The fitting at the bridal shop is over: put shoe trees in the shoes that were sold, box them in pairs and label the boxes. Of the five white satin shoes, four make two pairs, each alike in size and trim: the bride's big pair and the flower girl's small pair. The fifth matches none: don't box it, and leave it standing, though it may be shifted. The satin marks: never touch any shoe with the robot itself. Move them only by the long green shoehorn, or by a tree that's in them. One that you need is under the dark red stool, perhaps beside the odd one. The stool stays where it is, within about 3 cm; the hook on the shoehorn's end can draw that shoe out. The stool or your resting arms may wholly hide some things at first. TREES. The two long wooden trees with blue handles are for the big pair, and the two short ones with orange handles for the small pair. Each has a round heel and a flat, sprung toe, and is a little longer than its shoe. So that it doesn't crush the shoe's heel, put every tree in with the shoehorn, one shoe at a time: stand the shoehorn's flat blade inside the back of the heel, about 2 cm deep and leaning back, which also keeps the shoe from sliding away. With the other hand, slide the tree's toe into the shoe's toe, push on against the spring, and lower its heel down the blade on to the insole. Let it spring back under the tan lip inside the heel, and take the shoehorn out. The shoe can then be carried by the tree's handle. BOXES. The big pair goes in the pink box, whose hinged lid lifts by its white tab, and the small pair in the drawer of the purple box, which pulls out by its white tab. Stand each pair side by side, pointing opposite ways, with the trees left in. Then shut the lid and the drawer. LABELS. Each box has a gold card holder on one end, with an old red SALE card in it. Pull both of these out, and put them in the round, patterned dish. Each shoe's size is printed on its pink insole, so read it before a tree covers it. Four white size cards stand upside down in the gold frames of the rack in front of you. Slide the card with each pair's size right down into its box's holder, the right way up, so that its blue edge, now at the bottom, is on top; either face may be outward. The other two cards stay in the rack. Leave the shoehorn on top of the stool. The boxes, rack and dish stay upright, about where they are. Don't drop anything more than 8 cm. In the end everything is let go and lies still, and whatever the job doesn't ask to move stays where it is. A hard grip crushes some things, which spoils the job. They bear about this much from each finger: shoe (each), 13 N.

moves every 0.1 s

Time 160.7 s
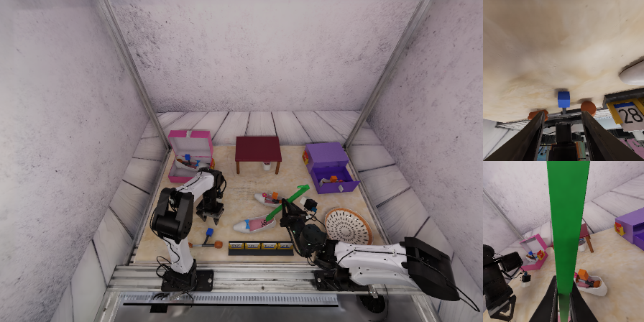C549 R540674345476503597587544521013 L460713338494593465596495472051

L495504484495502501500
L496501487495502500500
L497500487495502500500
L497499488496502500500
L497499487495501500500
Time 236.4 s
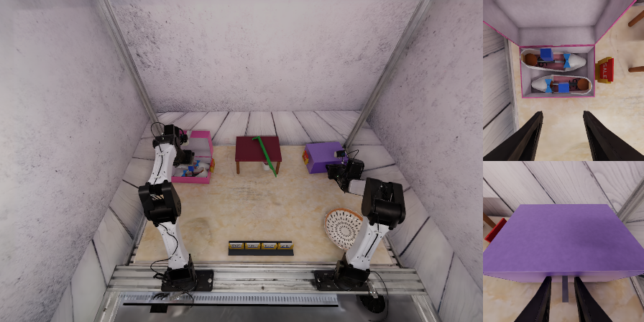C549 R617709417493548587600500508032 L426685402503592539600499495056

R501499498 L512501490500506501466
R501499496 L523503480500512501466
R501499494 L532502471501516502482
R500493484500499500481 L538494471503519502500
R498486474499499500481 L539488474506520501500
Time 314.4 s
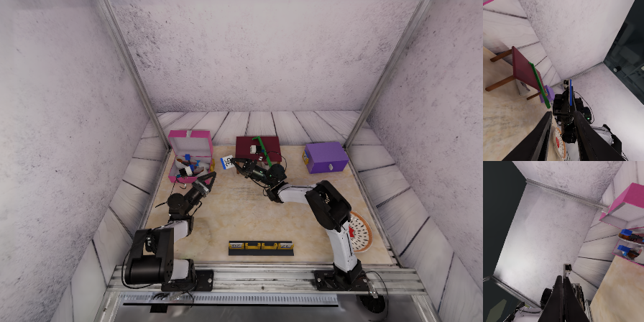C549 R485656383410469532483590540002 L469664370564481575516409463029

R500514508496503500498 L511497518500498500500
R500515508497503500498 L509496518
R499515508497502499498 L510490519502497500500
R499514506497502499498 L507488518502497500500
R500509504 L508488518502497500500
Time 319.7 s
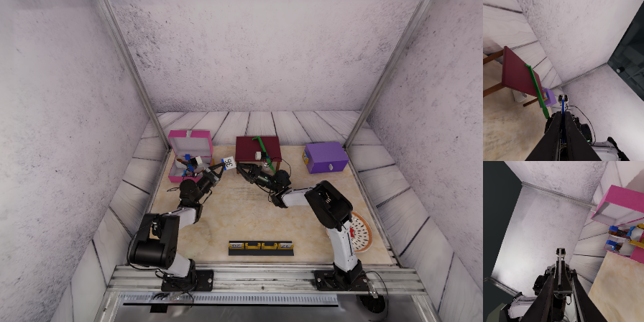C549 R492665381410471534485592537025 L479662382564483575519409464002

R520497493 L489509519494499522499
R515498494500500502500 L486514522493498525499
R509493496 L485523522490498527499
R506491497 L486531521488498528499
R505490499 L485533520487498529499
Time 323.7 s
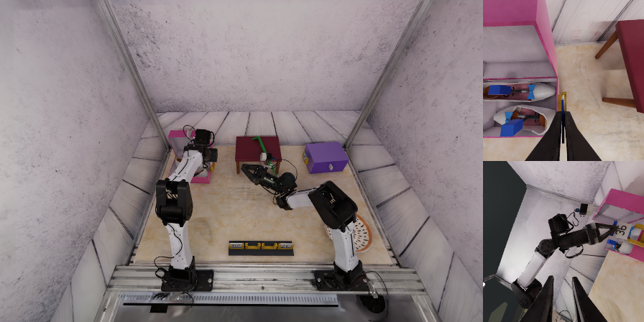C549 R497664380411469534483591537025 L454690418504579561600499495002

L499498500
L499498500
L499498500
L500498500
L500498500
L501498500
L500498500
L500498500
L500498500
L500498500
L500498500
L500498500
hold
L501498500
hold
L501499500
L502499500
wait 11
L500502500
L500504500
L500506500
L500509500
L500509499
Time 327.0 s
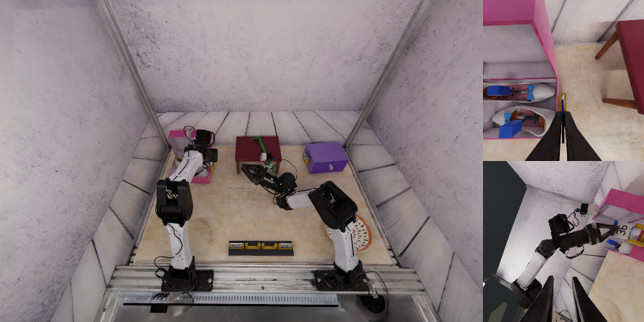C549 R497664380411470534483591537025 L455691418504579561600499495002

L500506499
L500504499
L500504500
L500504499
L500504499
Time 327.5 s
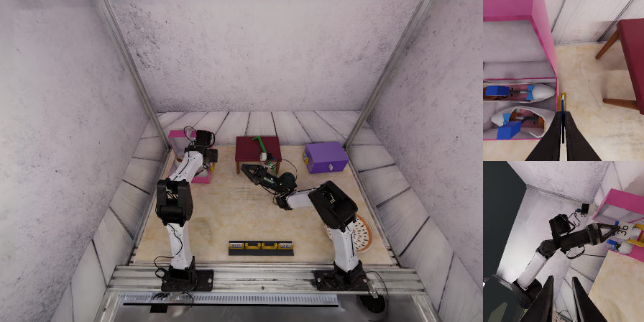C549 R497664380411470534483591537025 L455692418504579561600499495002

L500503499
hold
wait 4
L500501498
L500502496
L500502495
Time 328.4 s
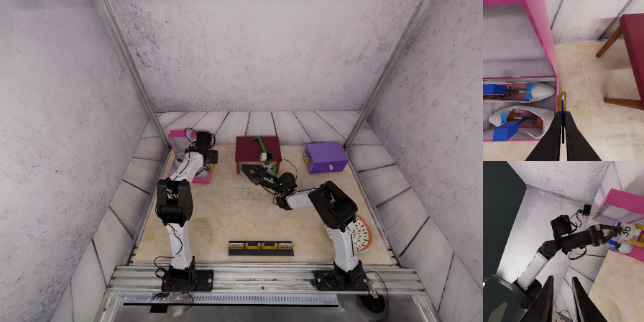C549 R497664380411470534483591537025 L455694418504579561600499495002

L500500495
L500499495499499500499
L500500496
L500501497497500500499
L500502498496500500499
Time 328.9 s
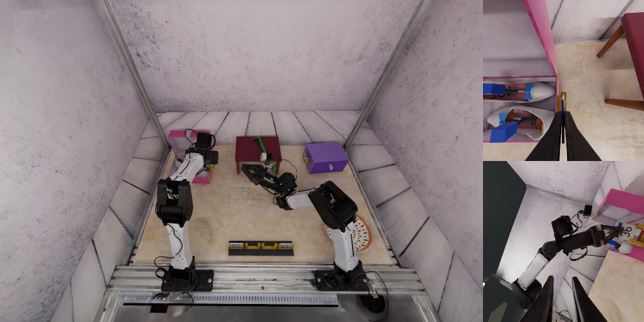C549 R497664380411470534483591537025 L455694418503579562600499496002

L501502498496500500499
L501502498496500500499
L501504498496500500499
L501505499496500500499
L501506499496500500499
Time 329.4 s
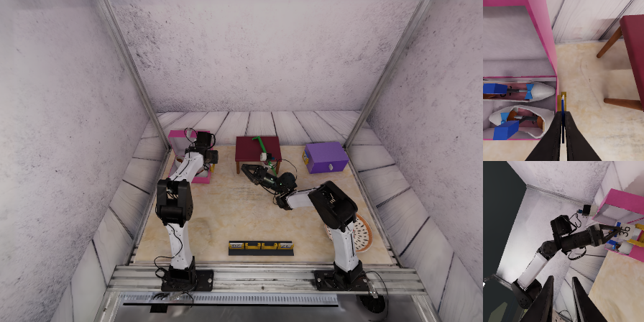C549 R497664380411470534483591537025 L455693417503579561600499496002

L501506499497501500499
L500507499497501500499
L500507499
L501506499
L501505498
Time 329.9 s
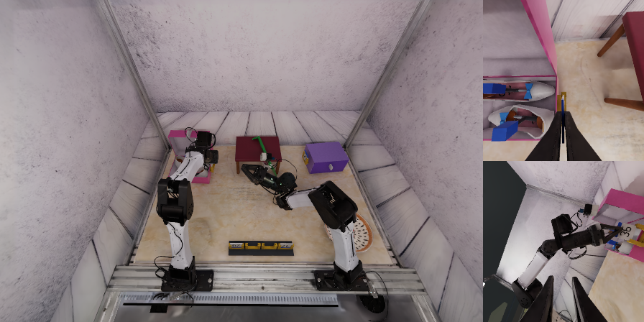C549 R497664380411470534483591537025 L455694418503580560600499496002

L500503498
L500502498
L500502498
L499502498
L499502498
L500502498
L500502498
L500502498
L499502498
L500502498
L500502498
L500502498
L500502498
L500502498
L500502498
L500503499498499500499
L500503499497499501499
L500505499496499501499
L499506500495499501499
L499508501495499501499
L499509501494499501499
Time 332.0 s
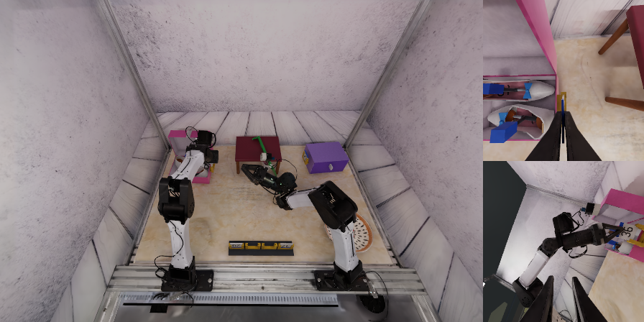C549 R497664380411470534483591537025 L455695418503582557600500496002

L499511501494499500499
L499513501495499500499
L499512501496500500499
L500511501496500500499
L500510501497500500499
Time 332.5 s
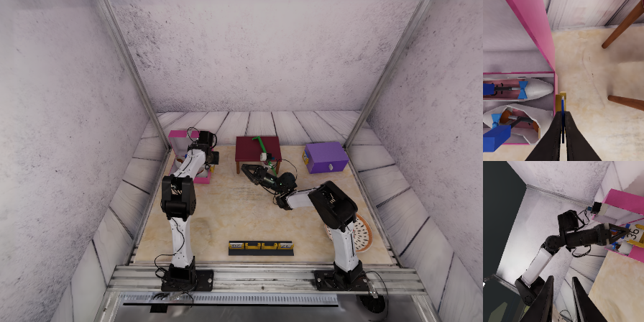C549 R497664380411470534483591537025 L455700418503586552600499495002

L500510501
L500509502
L501511502
L500511502
L500511501
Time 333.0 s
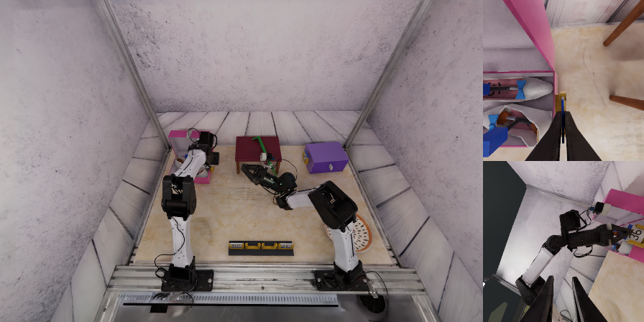C549 R497664380411470534483591537025 L455701418503586551600499495002

L500509501
L501507501
L500507501
L500506501
L500504501
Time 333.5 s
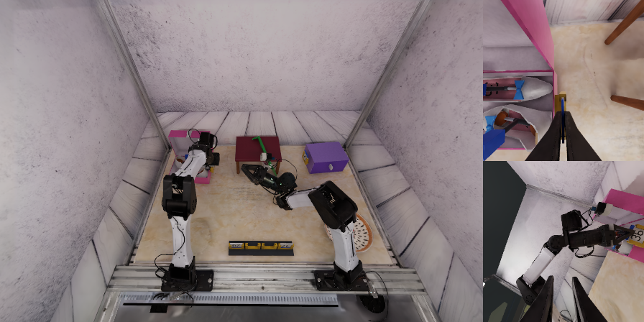C549 R497664380411470534483591537025 L455702418503586550600499495002

L500503500
L500503500
L500503500500499500514
L501503500500500500512
L500502501500500500509
L500494507503499500500
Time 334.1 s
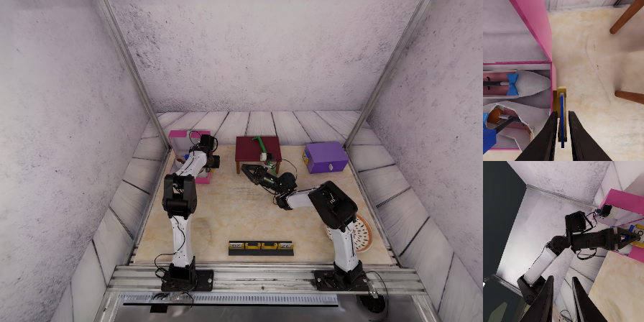C549 R497664380411470534483591537025 L455707416503589546600499495014

L500487509505499500500
L501486510506499500500
L500478505504500500500
L500471501503500500500
L493453500506500500518
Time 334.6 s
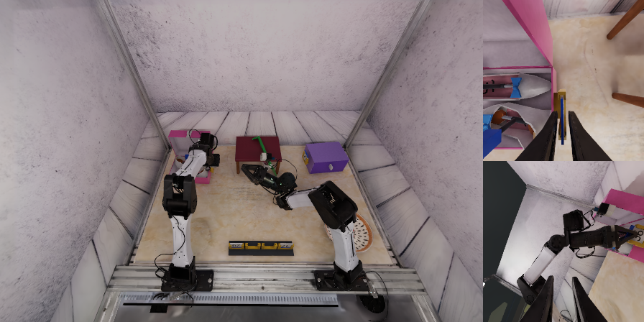C549 R497664380411470534483591537025 L455703417503588548600499495018

L487440498508501500518
L474430503513502499510
L461421511519504499500
L466438509517503499500
L465441513519503500500
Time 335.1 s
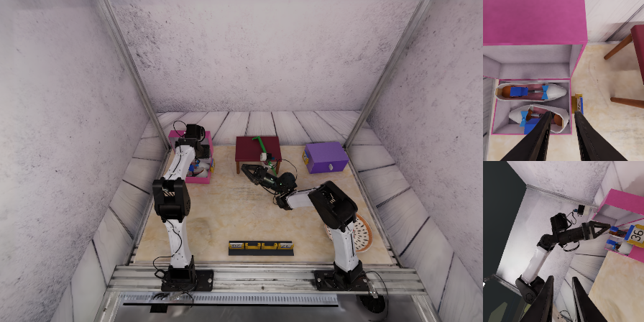C549 R497664380411470534483591537025 L443686420503581558600499496031

L467441517521503499500
L462433521524503499500
L455422523527503499500
L465431517523502500500
L474444518520502501500
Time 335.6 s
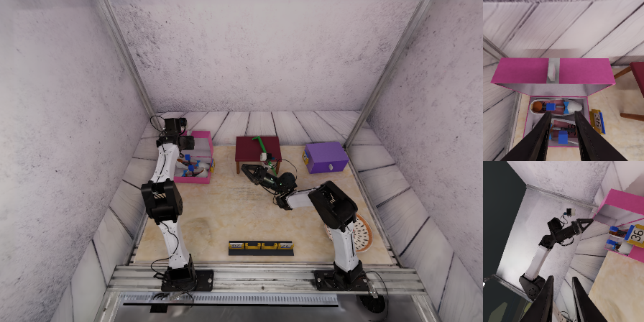C549 R497664380411470534483591537025 L427672427504568574600498497031

L481459520516502501500
L491475526512503501500
L496492530508502501500
L496511528503501501500
L498516518
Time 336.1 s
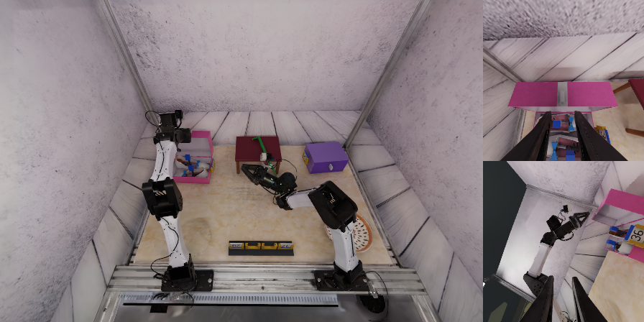C549 R497664380411470534483591537025 L424667436504560580600498496031

L500510515
L501501513503501501500
L501497514504501501500
L500500512503501501500
L500502512
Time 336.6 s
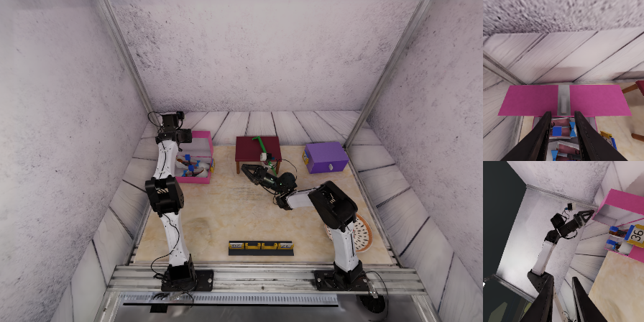C549 R497664380411470534483591537025 L424670439504560580600498496031

L500502512
L500501510
L501501509
L501501508
L501500507
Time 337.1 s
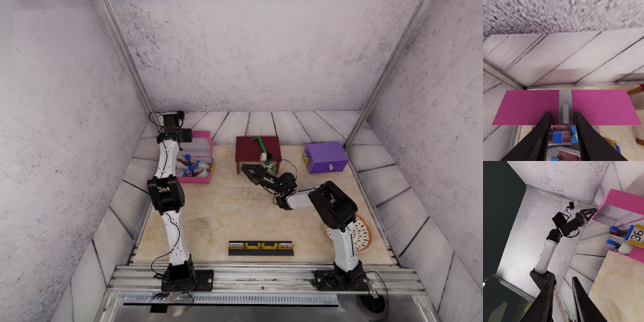C549 R497664380411470534483591537025 L423672442504559581600499496031

L501500505
L502500503
L502500502
L501500502
L502500502
L502500502
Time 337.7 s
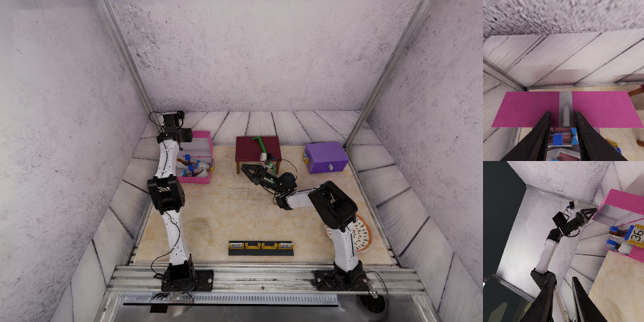C549 R497664380411470534483591537025 L423672443504559581600499495031

L502500502
hold
hold
hold
hold
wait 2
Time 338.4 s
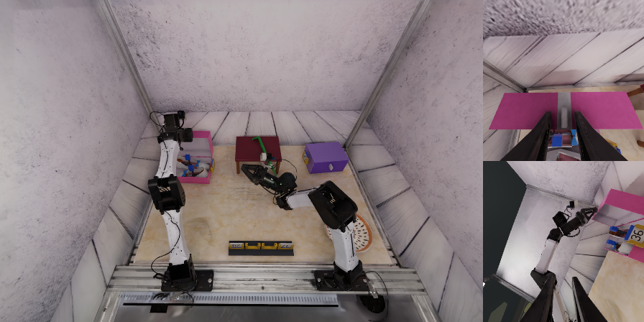C549 R497664380411470534483591537025 L424672443505559581600499495031

L499500500500500500469
L499500500500500500469
L499500500500500500487
L498500500500499500494
L498500500500499500494
L498500500500499500494
L498497499502500500494
L499495499505500500494
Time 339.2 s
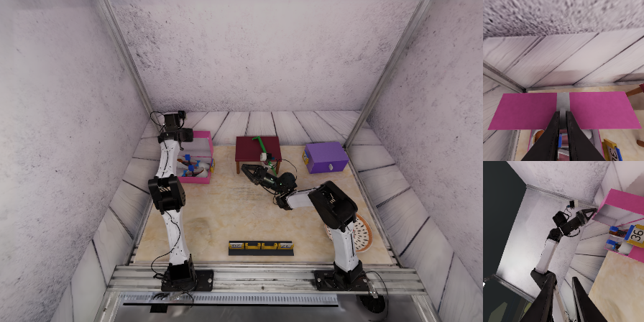C549 R497664380411470534483591537025 L424672443505559581600499494007

L500491498509501500494
L501488498512502500494
L501485496516503500494
L503481495518503500494
L502480488524503500494
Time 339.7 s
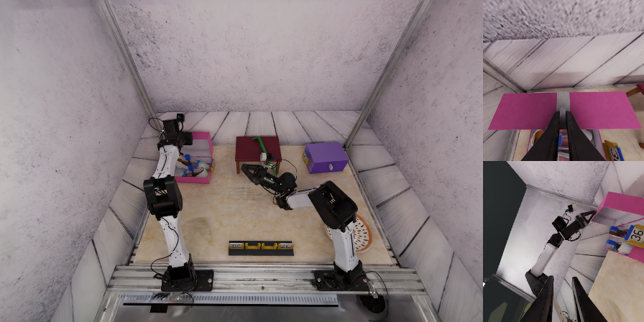C549 R497664380411470534483591537025 L424672440505550586600499494007

L502478483528504499494
L501480477530503499494
L501481475530503499494
L502480484524503499494
L502485487520503500494
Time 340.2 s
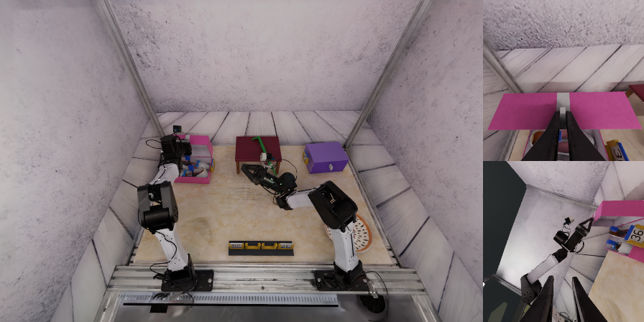C549 R497664380411470534483591537025 L424673431506528596600499494007

L502489489516503500494
L501492486514502500494
L501494486511502500494
L501496486508502500494
L501497488507502500494
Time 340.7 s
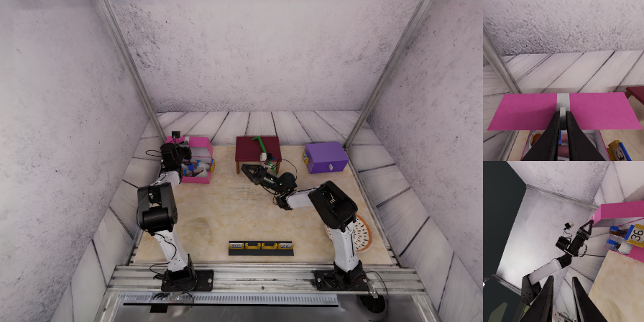C549 R497664380411470534483591537025 L423673428507517598600499493007

L501498489505502500494
L501501489503501500494
L501503489
L501505489
L501504490
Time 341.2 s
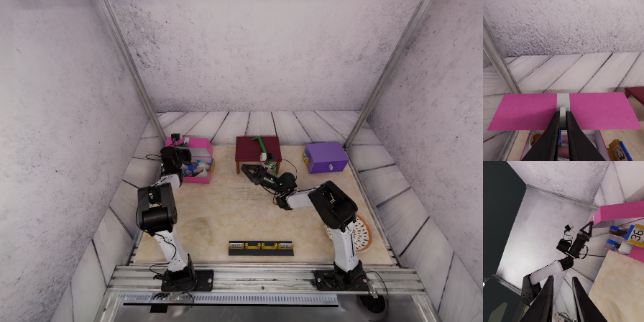C549 R497664380411470534483591537025 L423674426507513599600499493007

L501504491
L502504492
L502504492
L501504492
L501504492
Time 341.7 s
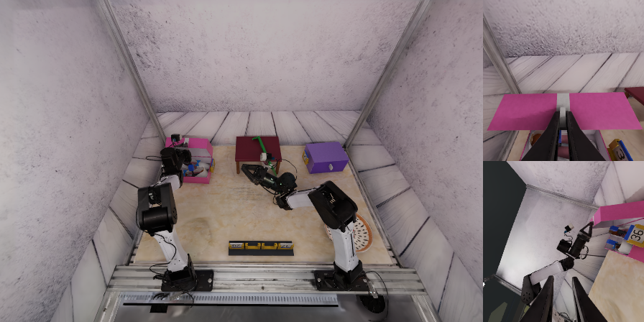C549 R497664380411470534483591537025 L423674426507511599600499493007

L502504493
L502503494497501500494
L502503496497501500494
L502503497497502500494
L502503498
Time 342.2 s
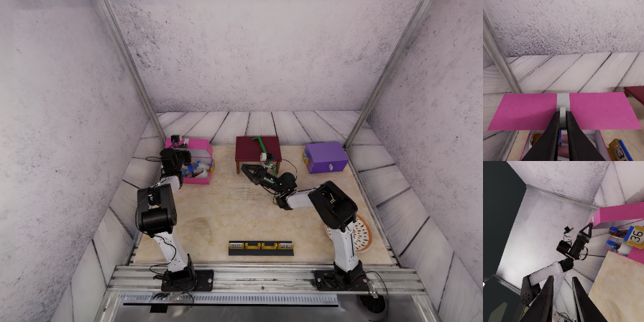C549 R497664380411470534483591537025 L423674424507512599600499493007

L502503499
L501503500
L501503500
L501503500
L501503500
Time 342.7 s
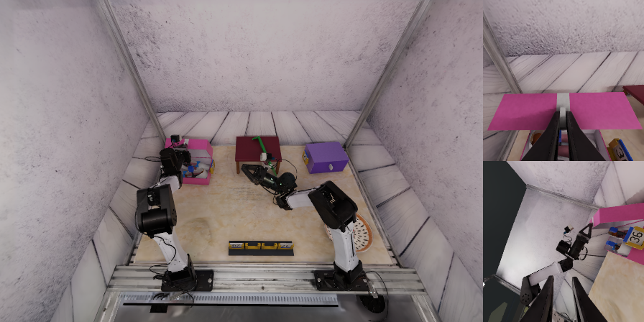C549 R497664380411470534483591537025 L423674424507513599600500493007

L501503501
L501503501
L501503501
L501503501
L501503501
L501503501
L501503501
L501503501
L501503501
L501502501
L501503501500500500524
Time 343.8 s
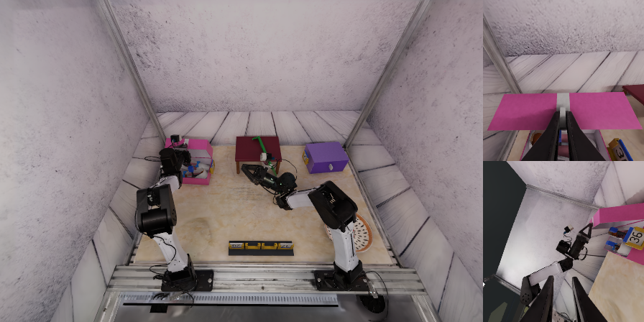C549 R497664380411470534483591537025 L423674424508514599600500492009

L501503500500500500524
L500501501500499500518
L495495502503496500500
L495495502503496499500
L494495502503496499500
L495486509495496500500
